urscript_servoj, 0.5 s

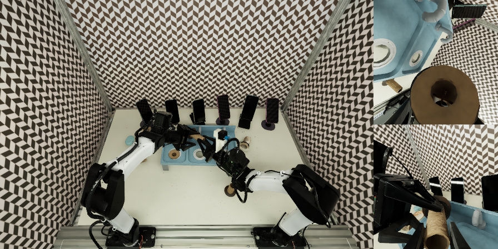R joints 42 93 36 62 1 16, 340 4 223, 75 66 7, 65 -71 -28, 28. L joints -22 92 68 -15 46 -82, 353 36 214, 23 -87 -44, 49 -29 82, 54. Camera -117 67 892, 63 1 -78, 0 -100 -1
servoj([0.7389, 1.6231, 0.6207, 1.0773, 0.0144, 0.2815]) # right
rq_move(180) # right
servoj([-0.3807, 1.6104, 1.1856, -0.2674, 0.7954, -1.4360]) # left
rq_move(108) # left

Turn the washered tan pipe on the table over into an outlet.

servoj([0.7389, 1.6231, 0.6207, 1.0756, 0.0144, 0.2816]) # right
rq_move(228) # right
servoj([-0.3898, 1.6170, 1.1893, -0.2266, 0.7608, -1.4655]) # left
rq_move(109) # left
